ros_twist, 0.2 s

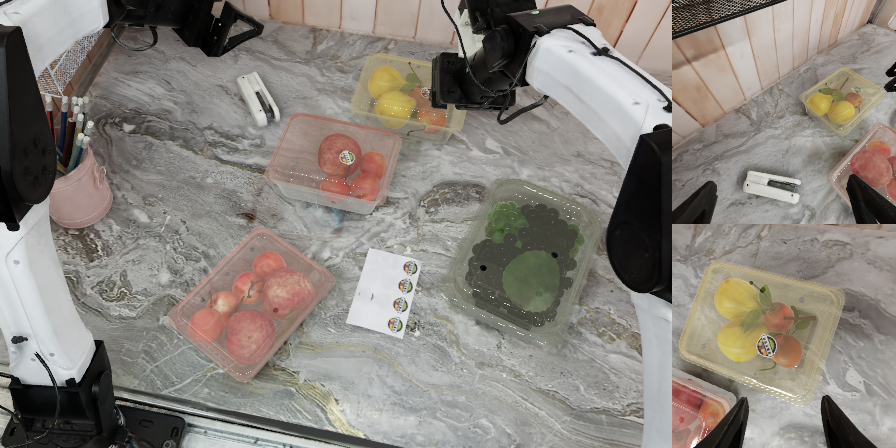R 517 -47 116, 47 25 -85, 26 -96 -13, 55. L 521 263 210, 63 -58 -51, -67 -74 1, 92. Camera -111 6 720, 53 10 -84, 19 -98 1

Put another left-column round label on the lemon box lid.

right_twist: {linear: {x: -0.117, y: -0.164, z: 0.100}, angular: {x: 0.01, y: -0.20, z: 0.13}}
right_gripper: {position: 0.076}
left_twist: {linear: {x: 0.000, y: 0.000, z: 0.000}, angular: {x: 0.00, y: 0.00, z: 0.00}}
left_gripper: {position: 0.092}
